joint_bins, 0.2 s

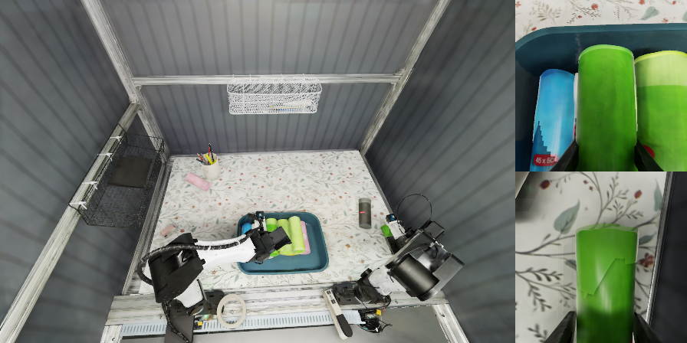R joints -58 78 30 -17 -12 -65, 178 -515 28, 40 -23 -89, 11 -95 30, 51. L joints -65 90 49 -31 -32 -58, 214 59 70, 59 -2 -81, -2 -100 1, 37. Camera -124 90 908, 63 -4 -77, -6 -100 0

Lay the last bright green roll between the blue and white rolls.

128 128 128 128 128 128 22 127 128 129 126 127 127 130
